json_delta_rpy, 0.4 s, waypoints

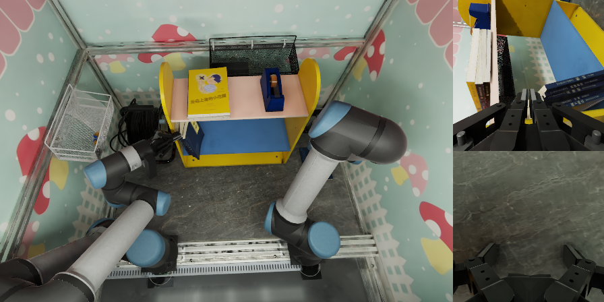R 573 -437 10, 34 1 -94, 1 -100 -1, 85. L 352 200 359, 62 -73 -27, -22 17 -96, 4. Camera -103 46 1075, 48 -3 -88, -4 -100 1

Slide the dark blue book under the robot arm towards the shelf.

{"right": {"position": {"x": -3.3, "y": 0.5, "z": 12.1}, "rotation": {"roll": 0.0, "pitch": 0.1, "yaw": 0.0}}, "left": {"position": {"x": -0.1, "y": -0.1, "z": -0.1}, "grip": 0.04}}
